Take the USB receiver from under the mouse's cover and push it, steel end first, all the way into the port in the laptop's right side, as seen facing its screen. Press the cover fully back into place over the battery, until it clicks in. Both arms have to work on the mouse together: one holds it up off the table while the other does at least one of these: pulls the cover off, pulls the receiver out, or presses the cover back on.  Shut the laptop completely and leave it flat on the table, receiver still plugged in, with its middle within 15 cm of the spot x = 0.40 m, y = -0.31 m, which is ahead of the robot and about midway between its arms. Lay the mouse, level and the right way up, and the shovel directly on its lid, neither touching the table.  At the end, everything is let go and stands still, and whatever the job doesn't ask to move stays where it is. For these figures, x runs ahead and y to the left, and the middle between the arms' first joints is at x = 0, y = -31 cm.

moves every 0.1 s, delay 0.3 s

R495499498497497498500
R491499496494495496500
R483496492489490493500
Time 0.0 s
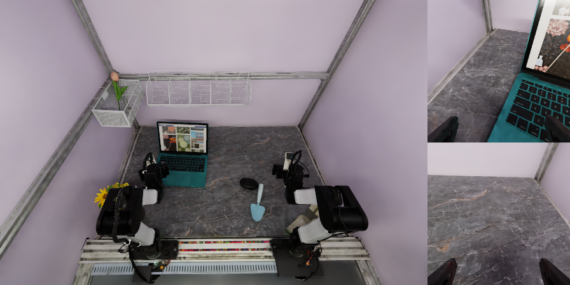C551 R596705382514539591599492488092 L418704377462540583592507539092

R475491491486485490500
R466490488481480487500
R462495484476477485500
R460503478471475483500
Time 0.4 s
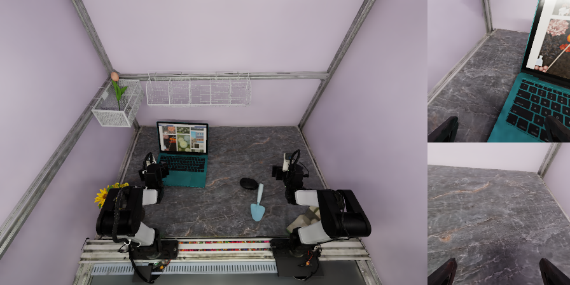C551 R594705380512546588599488493092 L418704377462540583592507539092

R461509473467475481500
R462511470466475480500
R463510468467475480500
R466513467467475480500
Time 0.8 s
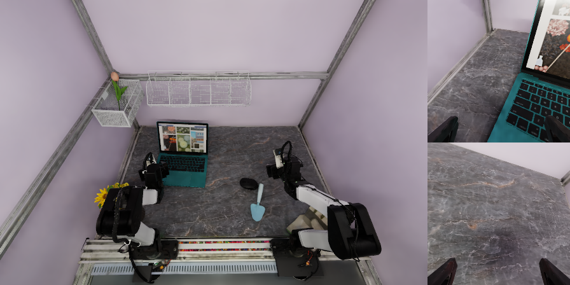C551 R582700378500560580595476518092 L418704377462540583592507539092

R468516466466475479500
R470516465466476479500
R471513465467476478500
R473511465468476478500
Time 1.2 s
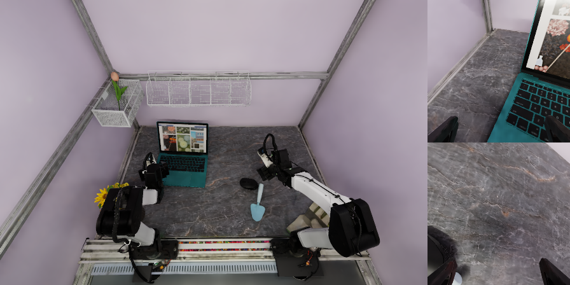C551 R568699373493580559582470550092 L418704377462540583592507539092

R475511465469476478500
R479510467471478480500
R483509468473479481500
R490507472477483484500
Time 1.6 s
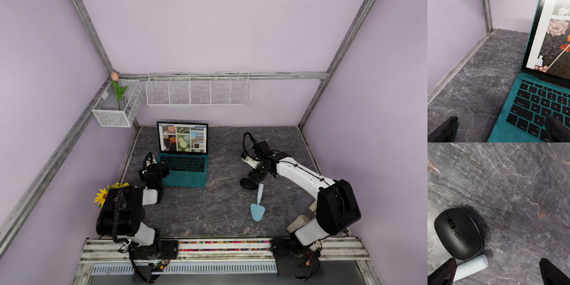C551 R554702367497595532560476576092 L418704377462540583592507539092

R495504475481486486500
R502502480486491490500
R505500485491495493500
R506499489494497495500
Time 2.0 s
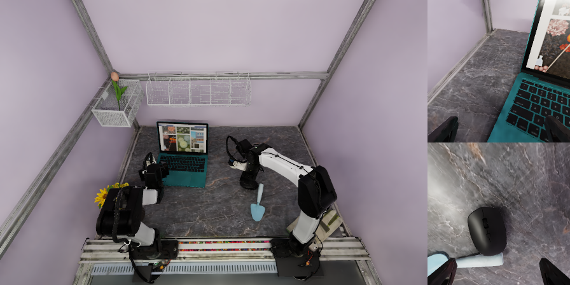C551 R546705362507599511541487590092 L418704377462540583592507539092

R505499491495498495500
R504499493496498496500
R503499494496498496500
R503500495497498497500
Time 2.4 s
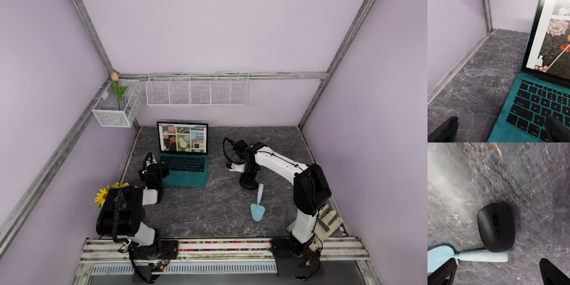C551 R545705359510599506537491593092 L418704377462540583592507539092

R502500497498498498500
R502500498
hold
hold
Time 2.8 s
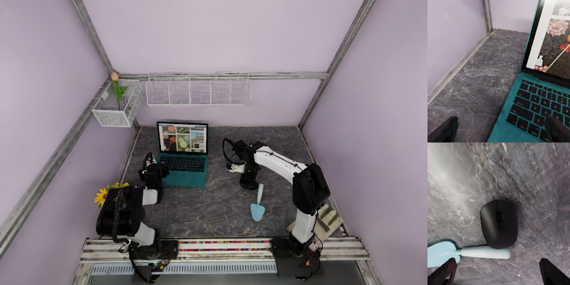C551 R546705358513599503535493593092 L418704377462540583592507539092

hold
hold
R504511502501496501500
R509521503501492501500
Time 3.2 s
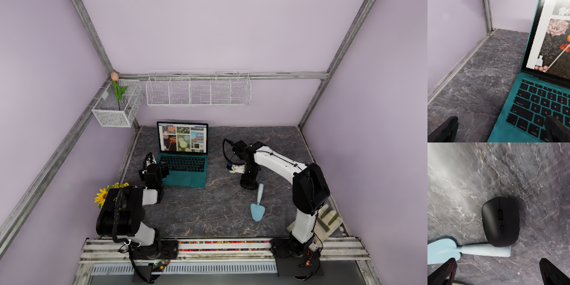C551 R546705358514599502534493594092 L418704377462540583592507539092

R512534503501492501500
R512539504501492502500
R509536508503495502500
R505535509503497503500
R501524508503499502500
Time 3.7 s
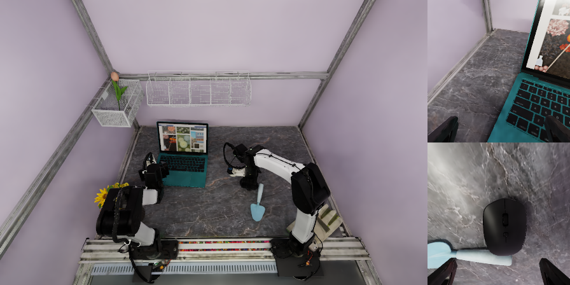C551 R548711357514599502527494596092 L418704377462540583592507539092

R500515506502500502500
R500506504
R502504502
R503504500
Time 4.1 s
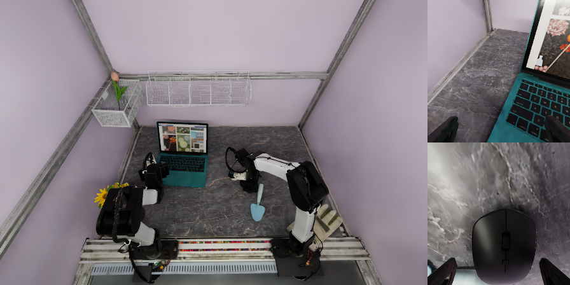C551 R550720358514599503524494597092 L418704377462540583592507539092

R503504500
R503504498
R502503498
R501501499500500501460
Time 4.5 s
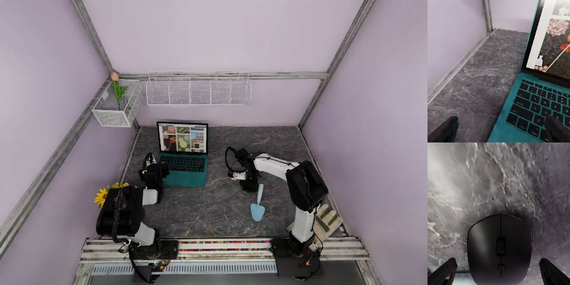C551 R549721359513599504524493597092 L418704377462540583592507539092

R500500500500500501460
R500499500500500500460
R500499500500500500460
R500499500500500500460
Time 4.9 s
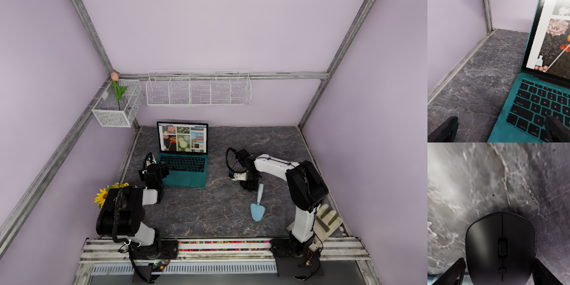C551 R550722359513599504524493597066 L418704377462540583592507539092

R499499500500500500460
hold
hold
R489499494
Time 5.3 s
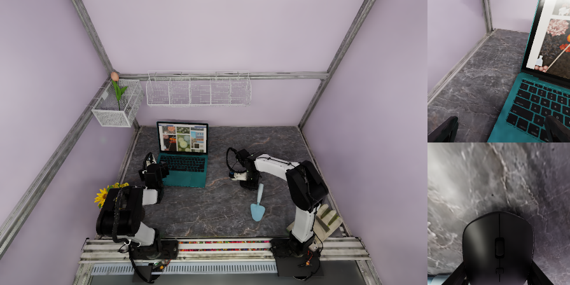C551 R551722359513599504524493597060 L418704377462540583592507539092

R480499489
R469499482 L508500498498504500500
R460499477 L517499496495509500500
R460499477 L533498492491517500500
R463500478500504501490 L546495489488524500500
R478501486499505501490 L562496485483532501500
R488500493499505501490 L569500482479537501500
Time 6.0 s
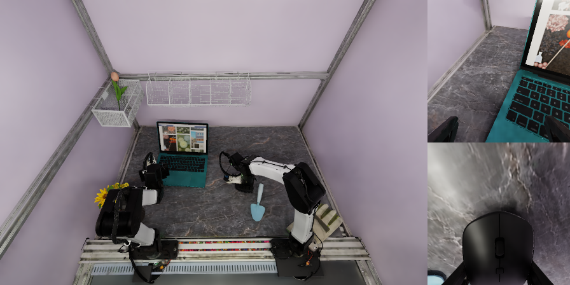C551 R542721354513599506521491597060 L419704377464543583593507537092

R495501498499504500490 L573502481477539502500
R496501499499503500490 L575502479476540503500
R497489499499503500529 L576504475476541505500
R497477500499503500529 L575504472476541506500
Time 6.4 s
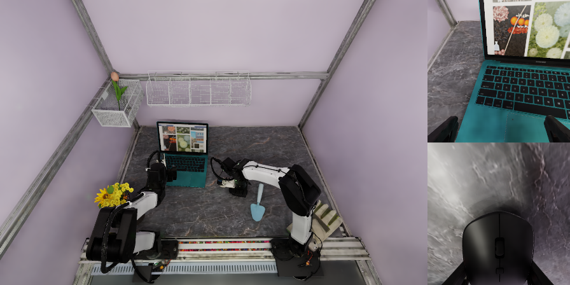C551 R535721349512599507521491597060 L437701373489554584599510507092

R501461504499502504526 L573504471478541508500
R505450506500500507500 L572507471478541510500
R518453516501498516500 L572510470480541513500
R527457527503497524500 L570509469482541514500
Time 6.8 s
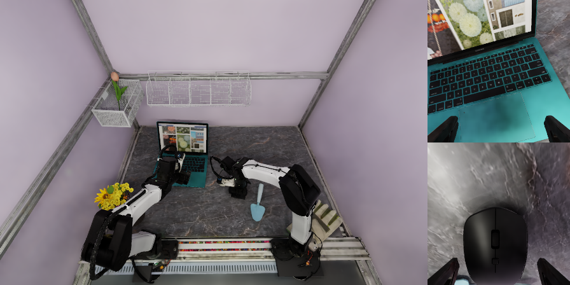C551 R534719350513599506523491597087 L460700368518570570593511465092

R535466536504494532500 L568508469485541516500
R536474539505491536500 L566507470487540518500
R530479542506487540500 L564508471489540520500
R525479544509485542500 L561509471490540521500
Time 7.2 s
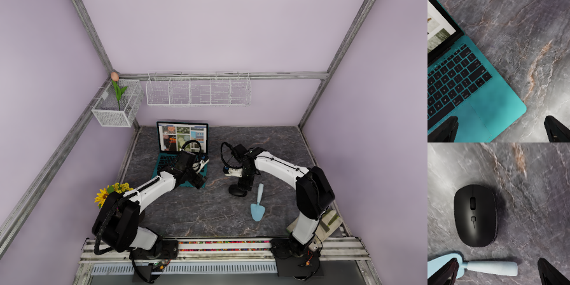C551 R542706357498600506529495596088 L484702362533583544569511429092

R518480540510484541500 L557510472492539523500
R512482539511484539500 L554510472493539524500
R504483531510486533500 L547510474495536524500
R500483522508488527500 L540510475495534523500
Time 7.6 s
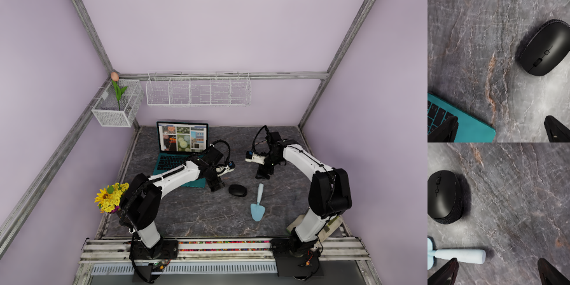C551 R559702370464593509530503595088 L508704355532592523533512406092

R493484510506490519500 L525509478495527520500
R490486503505492513500 L514508481495522518500
R490490498503495508500 L499507484496514514500
R492493498501497506500 L492505488497508511500
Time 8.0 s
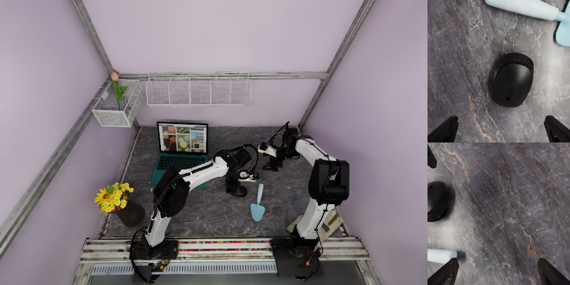C551 R566700382439578512523503597088 L529706351521597511495512401092

R493494499501497505500 L489504490497504508500
R493494499501498504500 L493503493497503506500
R495495500501498503500 L496502494498503504500
R497497501 L497502495498502503500
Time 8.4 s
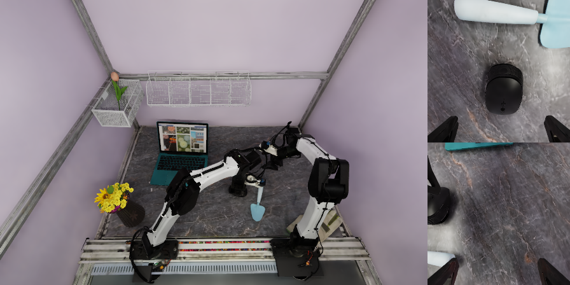C551 R564698382434574511519501598088 L532707348512599507481509402092

R498498501 L497503495498502503500
L499503496
L500502497
hold
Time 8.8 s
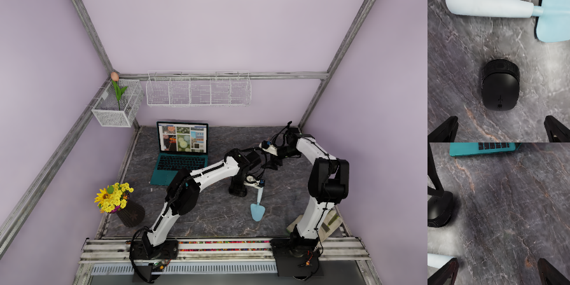C551 R563697382432572511517501599088 L530707347510599505479507402092

hold
hold
hold
hold
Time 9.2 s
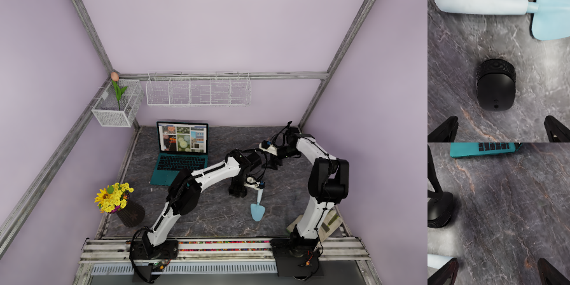C551 R563697382431572511517501599088 L530708346508600504478506403092

L506506502501501499500
L511514503
L513524503501502499500
L514532504
L511532504
L507532503
L503524501
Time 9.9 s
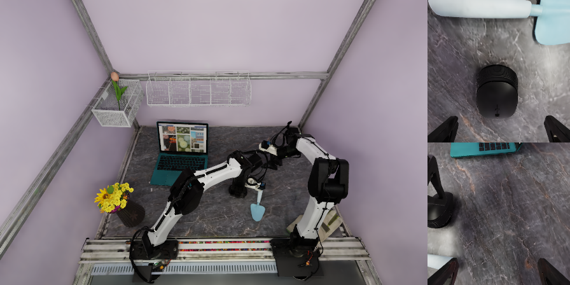C551 R563697382431572511517501599088 L532711347508600504477506403092

L501516501
L501509500
L500507500
L498507499
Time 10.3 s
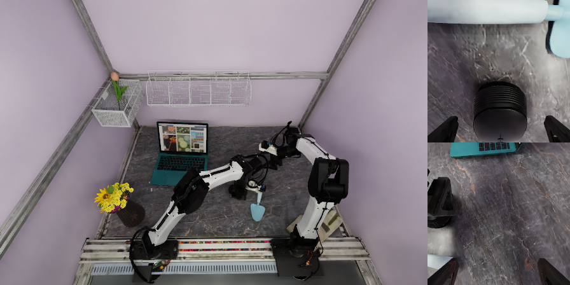C551 R563697382431572511517501599088 L534719347508600504476506403092

L498507498
L498506498
L499504499
L500502500500500501460
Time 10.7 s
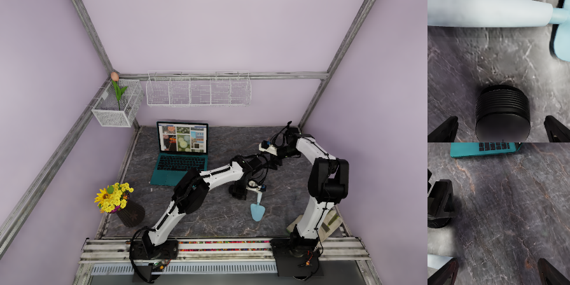C551 R563697382431572511517501599088 L535719348509599505476507403092

L499502500500500501460
L499502499500500501460
L499501499499500500460
L499501499499500500460
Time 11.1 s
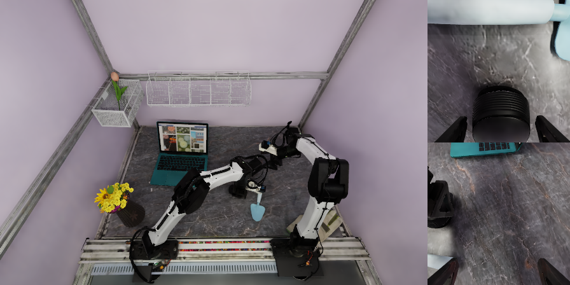C551 R563697382431572511517501599088 L535720348509599505476507403066

L499501499499500500460
L499495499
L499489499
L500480500497500504490
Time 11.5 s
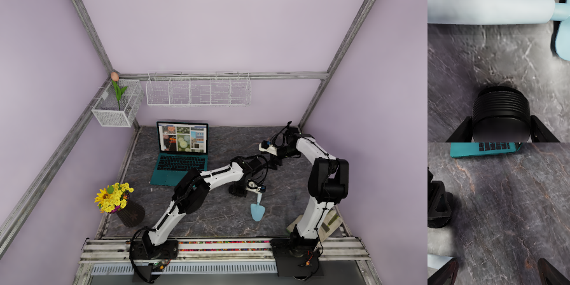C551 R563697382431572511517501599088 L535720348509599505476507403059

L501470501496500507490
L502466501495500508490
L498467498495501509490
L491478493495500509490
L487488491496500508490
L486493491497500506490
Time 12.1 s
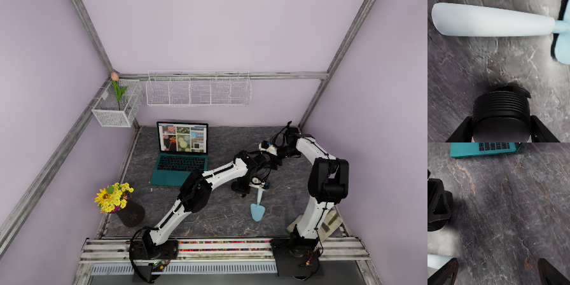C551 R563697382431572511517501599088 L538714350505600503476504403058

L491493495498500503490
L495493498
L496493498
L498493499
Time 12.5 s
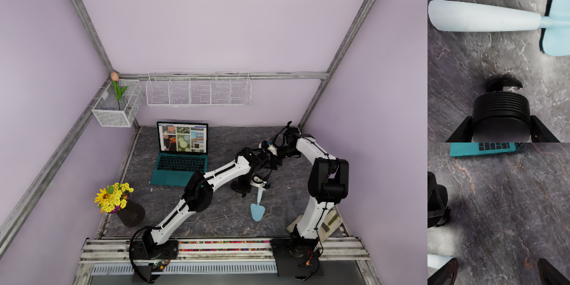C551 R563697382432572511517501599088 L536712348499600499475499403058

L499493500
L500493501
L501493501
L501494501
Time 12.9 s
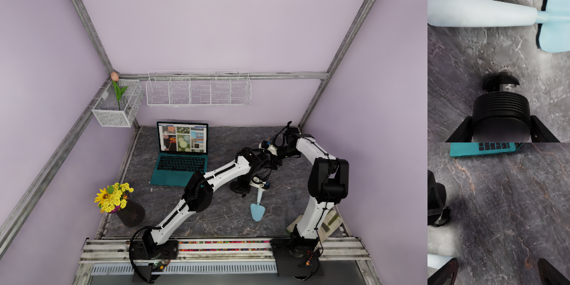C551 R563697382432572511517501599088 L535712348497600498475498403058

L502494502
L502494502
L502494502
L502494502
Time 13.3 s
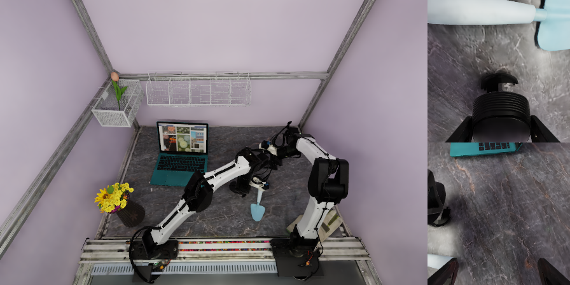C551 R563697382432572511517501599088 L535712347497600498475497403058

L502494502
L502494502
L502495502
L501496501
L500497501
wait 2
L500503499
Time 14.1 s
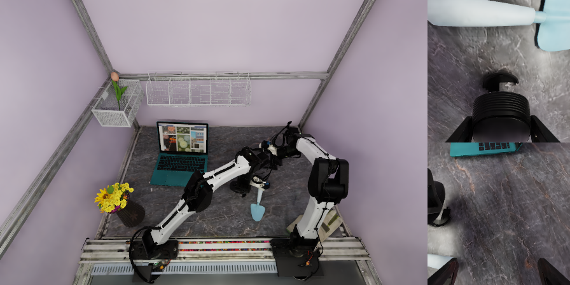C551 R563697382432572511517501599088 L535710348498600499475498403058

L500503499
L500503499
L499503499
L499503499
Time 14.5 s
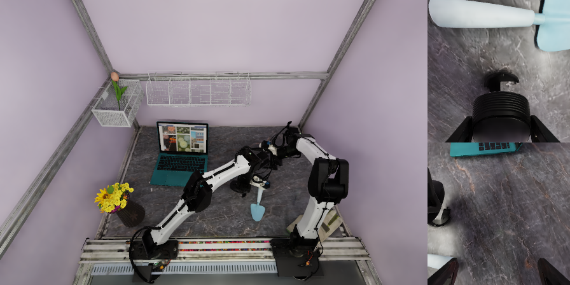C551 R563697382432572511517501599088 L536709348499600499475499403058

L497499499499499497490
L495496498499498492490
R494496489500499504482 L492488496497497483490
R489493477501498508482 L495478499498495474490
R478486455503495516460 L498471503498493465490
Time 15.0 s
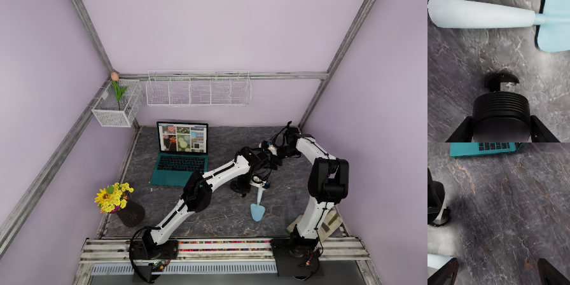C551 R563697382432572511517501599088 L535710347499600499475498403058

R468475439506493523468 L501469505498493459490
R460466431511491529467 L505472504497493455490
R456465430513490533483 L507473503497494454490
R455470432513491534491 L509473503497494453490
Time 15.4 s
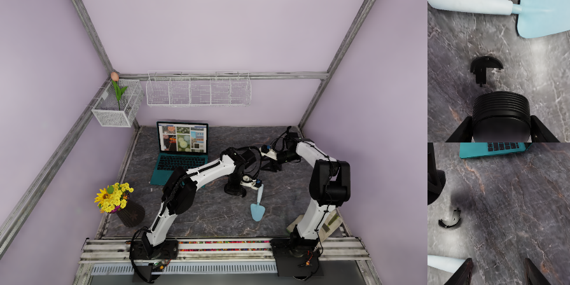C551 R560699373427568507515506599048 L527705343518598494481498402058

R456474435512491533500 L510471502497494452490
R458475456510494526500 L509469502497494451490
R460472478509496520500 L507467503497495450490
R473475497507499514500 L508466504498496453490
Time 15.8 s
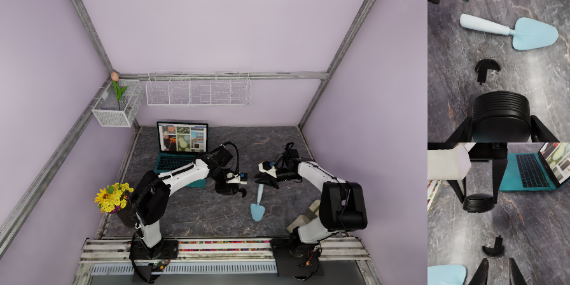C551 R548694349412547504506502600024 L521700342554584494490500400058

R486481504504501510500 L507465505499497456490
R496487505502501507500 L508465505501498462490
R499491501501500505500 L507465505502499468490
R500493498501500504500 L508468505504501476490
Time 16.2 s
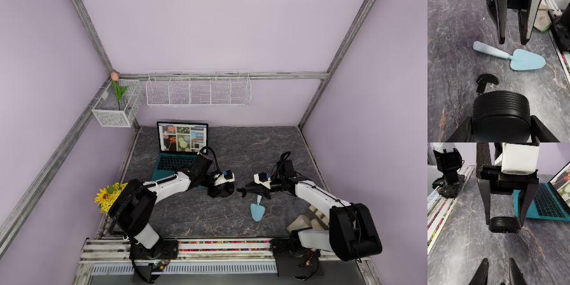C551 R536689339405533502500495600023 L518698340582557498501495400058

R500494497501499504500 L508472505505502483490
R500495496501499503500 L506479504505502489490
R500496497 L504487503503501493490
R501498498 L502492502502501495490
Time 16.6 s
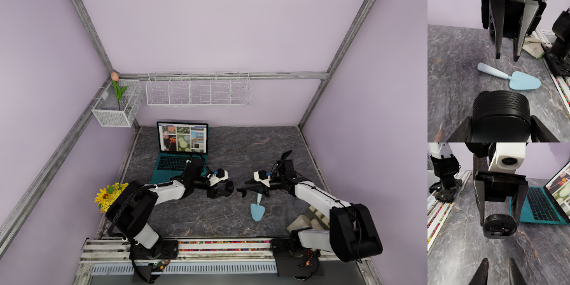C551 R535688341405530503502495600023 L518693340594535500503493400058

L502494501501501496490
L501496501501501497490
L501498502
hold
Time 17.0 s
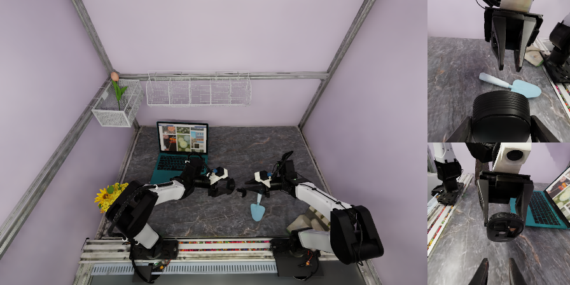C551 R535686340404527503501494600023 L519690341595530501502495400058

L500502501
L500504501
L500504500
L500504500
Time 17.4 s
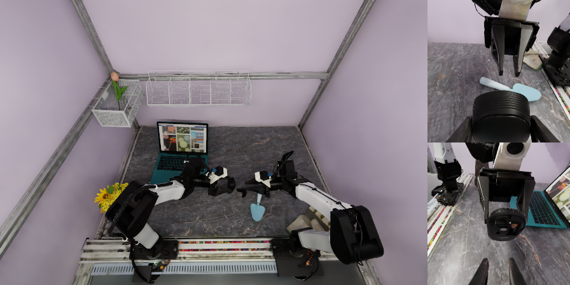C551 R535686340404527503501494600023 L520688341596527500501497400058

L500504500
L500503500
L500503500
hold
hold
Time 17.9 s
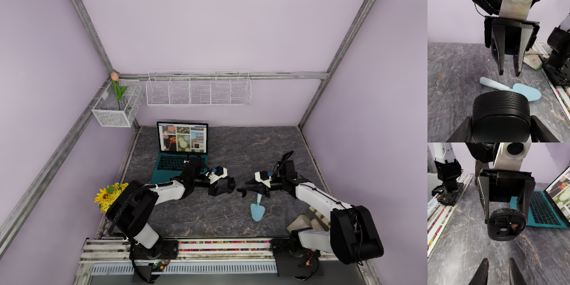C551 R535686340404527503501494600023 L520688341596527500501497400058

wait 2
R492500502498500500500
R486500503
R483500505497499500500
R485500506
R487500508
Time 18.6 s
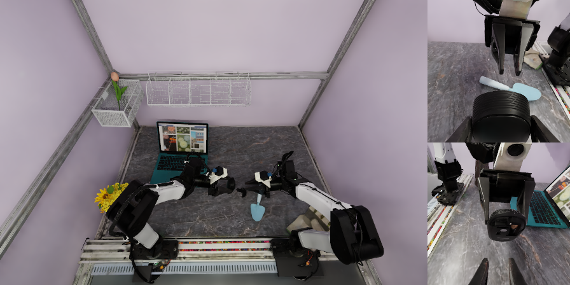C551 R535686340404527502501495600023 L520689341596527500501496400058

R488499508
R488499507
R488499507
R488500507
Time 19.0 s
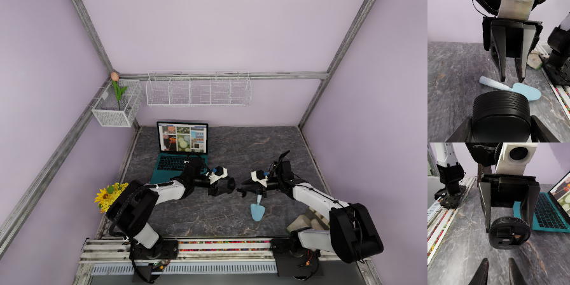C551 R531686339404526500499497600023 L520689341596527500501496400058

R489501506
R492502506
R495503506
R497504506
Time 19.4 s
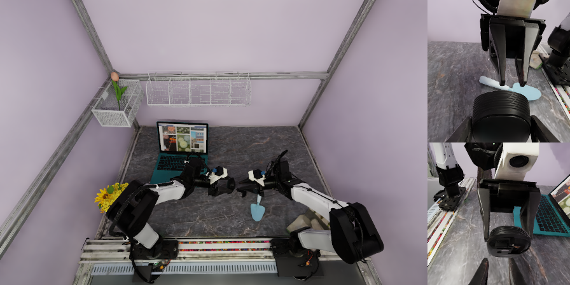C551 R528685340404526500499496600023 L520689341596527500501496400058

R497504505
R497503504
R498501502
hold
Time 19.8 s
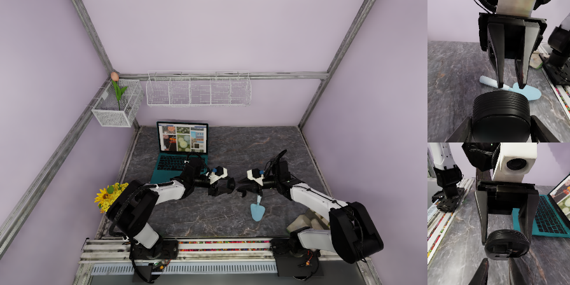C551 R527685340404527500500497600023 L520689341596528500501496400058

hold
hold
hold
hold
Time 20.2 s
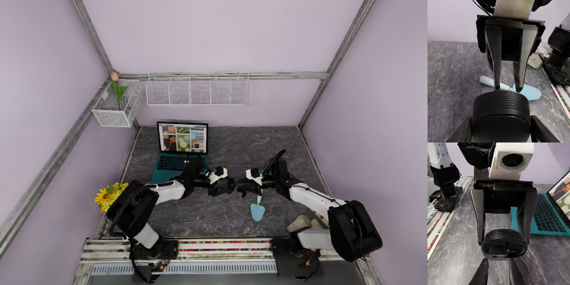C551 R526685341404527502501497600023 L520689341596528500501496400058

R497499499499499501500
R495498498498498501500
R495498498
R495497499
R494495500
R493494501
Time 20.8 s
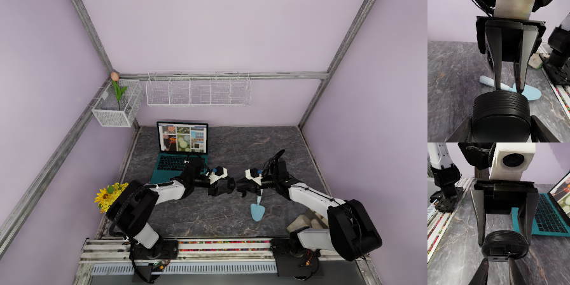C551 R526686341404527500500498600023 L520689341596528500501496400058

R493495502
R495496503
R497496503
R499496503
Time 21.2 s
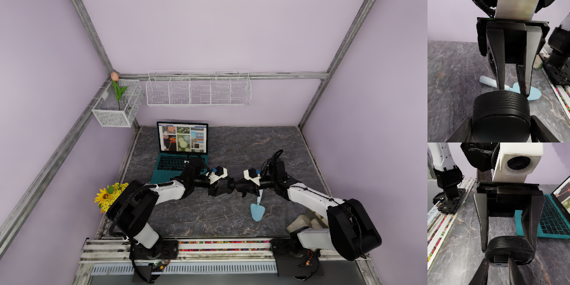C551 R524685340404527499499499600023 L520689341596528500501496400058

R499496503
R499496503
R499496502
R499496502
